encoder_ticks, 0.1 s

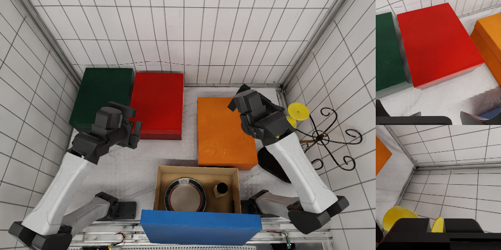R joints 29 74 88 -65 59 -38, 278 -334 365, 70 -60 -40, 25 -33 91, 0. L joints -23 61 67 -53 -1 -1, 244 207 224, 62 -23 -75, -35 -94 -1, 66. Camera -87 -1 959, 46 -2 -89, -1 -100 1
2379,2889,3052,1303,2724,1613,0,1790,2747,2807,1440,2031,2037,66

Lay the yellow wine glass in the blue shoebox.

2398,2905,2981,1350,2790,1492,0,1794,2755,2805,1460,2046,2048,66
